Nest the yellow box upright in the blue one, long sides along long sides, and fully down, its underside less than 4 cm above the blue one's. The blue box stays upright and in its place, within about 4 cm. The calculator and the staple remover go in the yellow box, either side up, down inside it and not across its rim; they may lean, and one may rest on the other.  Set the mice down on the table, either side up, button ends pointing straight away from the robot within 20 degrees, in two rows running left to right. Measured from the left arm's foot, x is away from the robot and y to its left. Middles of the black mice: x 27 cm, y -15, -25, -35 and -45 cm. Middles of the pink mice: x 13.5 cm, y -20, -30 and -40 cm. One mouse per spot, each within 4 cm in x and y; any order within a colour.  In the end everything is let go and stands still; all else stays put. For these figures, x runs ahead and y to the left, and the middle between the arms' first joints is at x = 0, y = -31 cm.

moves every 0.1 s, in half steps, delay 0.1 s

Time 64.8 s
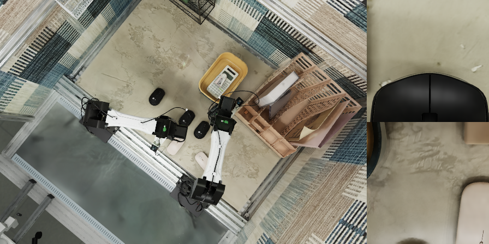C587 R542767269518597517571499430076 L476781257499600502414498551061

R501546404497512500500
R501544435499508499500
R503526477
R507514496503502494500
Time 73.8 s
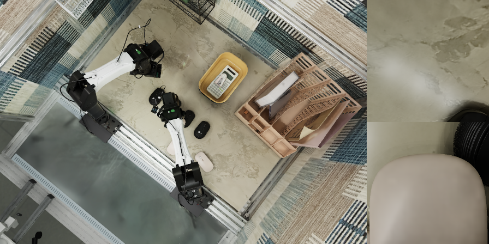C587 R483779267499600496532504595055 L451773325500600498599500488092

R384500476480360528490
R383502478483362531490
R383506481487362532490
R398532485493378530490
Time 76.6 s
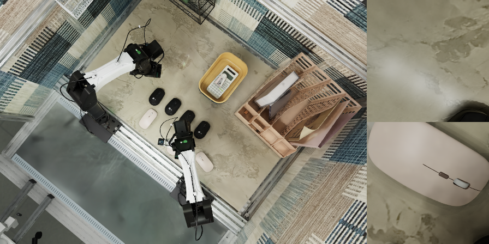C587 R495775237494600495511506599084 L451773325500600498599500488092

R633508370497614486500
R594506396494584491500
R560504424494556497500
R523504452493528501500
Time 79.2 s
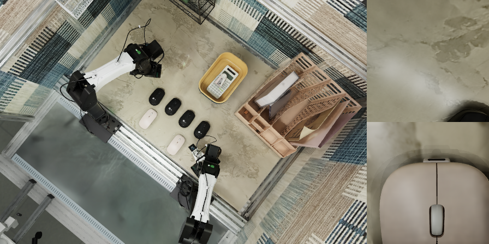C587 R522792214500600498578501563084 L451773325500600498599500488092

R503522514
R503516511504500499481
R503514511503500500481
R503508509500500500466
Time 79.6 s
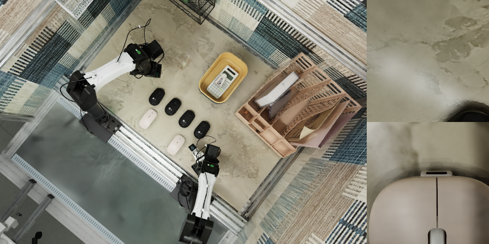C587 R522795215500600499578501563076 L451773325500600498599500488092

R501506504500500500476
R497492497497498503487
R496482493494500503487
R494448491496498501487
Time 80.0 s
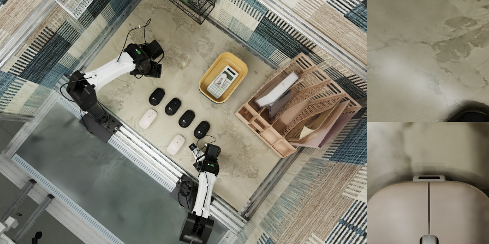C587 R522796215501600498578501563055 L451773325500600498599500488092

R496418496
R503410511507498499490
R506420514507498499490
R500454503
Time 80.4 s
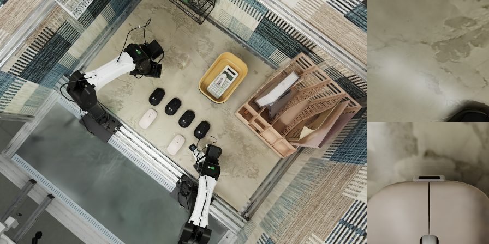C587 R522786216501600500578499562055 L451773325500600498599500488092

R499476499
R499486501
R501488507
R503488511
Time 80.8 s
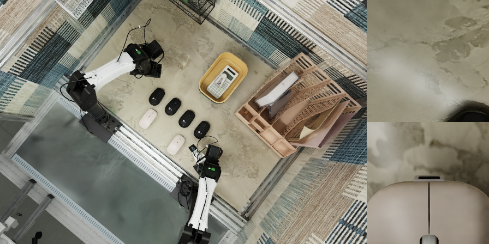C587 R522783214500600498578501562055 L451773325500600498599500488092

R504488513
R503488511
R503492509
R500496503
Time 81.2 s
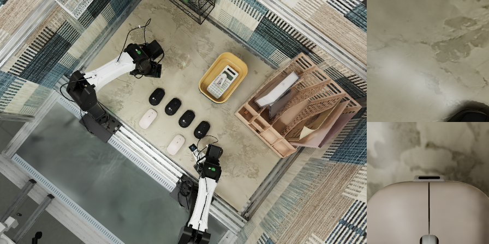C587 R522782215501600499578500562055 L451773325500600498599500488092

hold
hold
hold
hold
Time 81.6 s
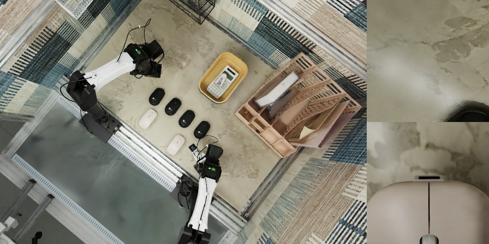C587 R522781215500600499578500563055 L451773325500600498599500488092

R487502513501508499490
R474502525501516499490
R440504550501542499490
R414506573501568499490
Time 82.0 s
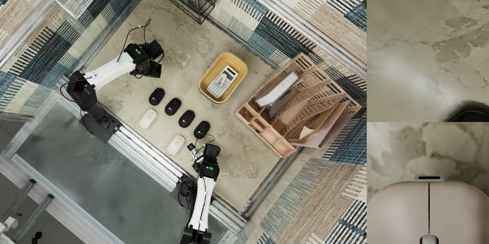C587 R520781216500600500577500563055 L451773325500600498599500488092

R387506591503596497490
R376506599504618499490
R372504601506632497490
R368506602504640496490
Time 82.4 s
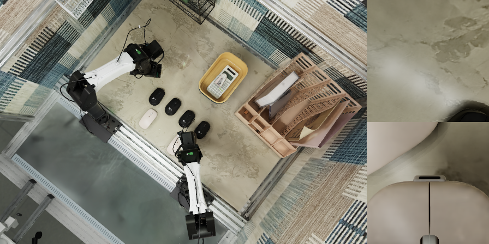C587 R501782229501600497593500536055 L451773325500600498599500488092

R362506602504642496490
R360508601504642496490
R378524592507626499490
R400540581507610501490
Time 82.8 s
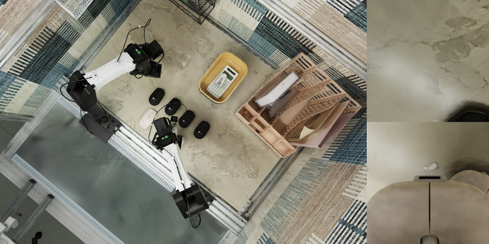C587 R478782245501600497598499479055 L451773325500600498599500488092

R447564546504580499490
R477580522501554496490
R496572504500532494490
R503562494500518494490
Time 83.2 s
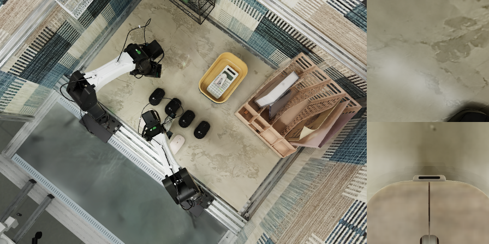C587 R469789252500600497584499446055 L451773325500600498599500488092

R507548493500512494490
R506542494500508494490
R507534493497506494516
R510530487496504493516
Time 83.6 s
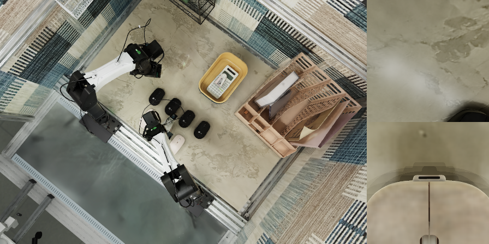C587 R469793251499600497582499442056 L451773325500600498599500488092

R511506483494504491513
R514486480493504490500
R514442480493504490523
R510400487496504493523
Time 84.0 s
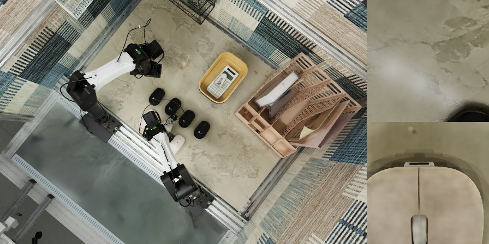C587 R470793250501600494581496442075 L451773325500600498599500488092

R520384495504510496512
R535386490507518499500
R577434464501534496500
R608476447497548494500
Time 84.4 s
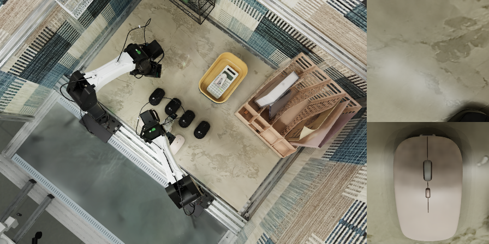C587 R470775251498600499580500440092 L451773325500600498599500488092

R639504428494562491500
R652514415493570493500
R652512415494574494500
R651510414494574494500
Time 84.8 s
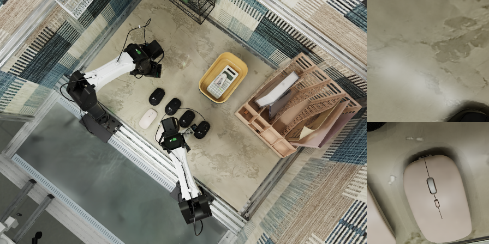C587 R488773242499600497562499422092 L451773325500600498599500488092

R646512415494572494500
R642514414493568496500
R631514419494562497500
R621514426494554497500
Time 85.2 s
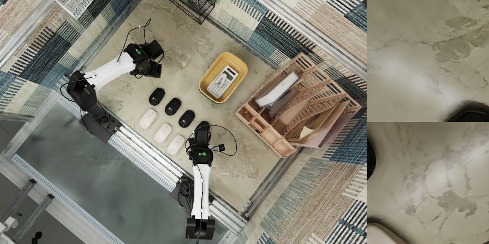C587 R516772229498600499519499402092 L451773325500600498599500488092

R588510444494536497500
R564506462496524496500
R531508478496508496500
R514508486
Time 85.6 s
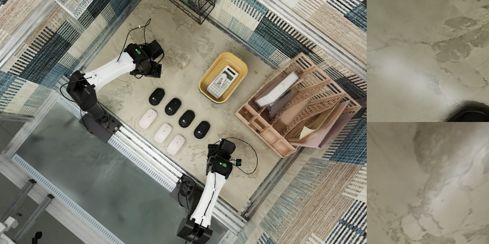C587 R531772222498600500494500400092 L451773325500600498599500488092

R506508489
R504508490
R504508490
R504508490
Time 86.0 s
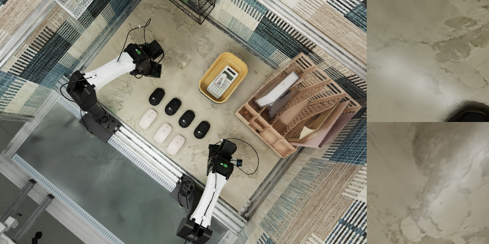C587 R531772221498600500495500400092 L451773325500600498599500488092

R504508490
R504508490
R506506494
R504502499
R504500501
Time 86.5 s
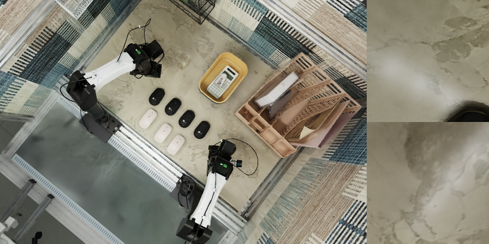C587 R532773220499600498495498400092 L451773325500600498599500488092

hold
hold
hold
hold
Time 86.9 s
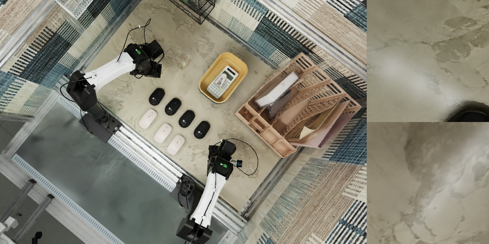C587 R532773220499600498495498400092 L451773325500600498599500488092

hold
hold
hold
hold
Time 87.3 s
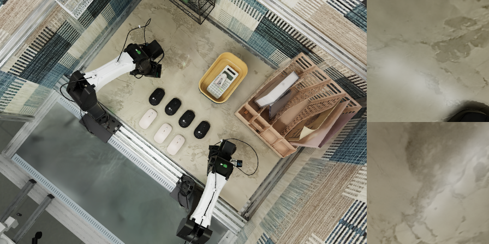C587 R532773220500600498495498400092 L451773325500600498599500488092

hold
hold
hold
hold
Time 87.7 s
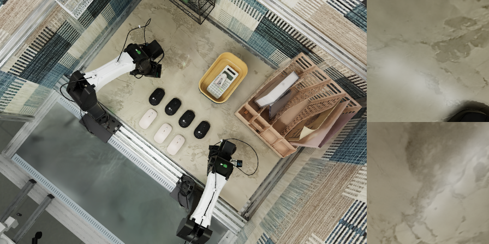C587 R532773220500600498495498400092 L451773325500600498599500488092

hold
hold
hold
hold
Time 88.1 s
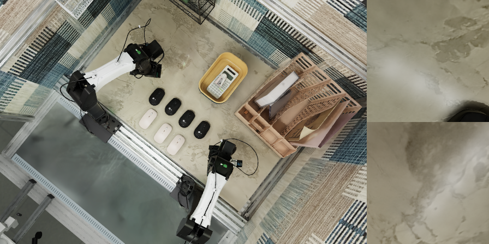C587 R532773220500600498495498400092 L451773325500600498599500488092

done
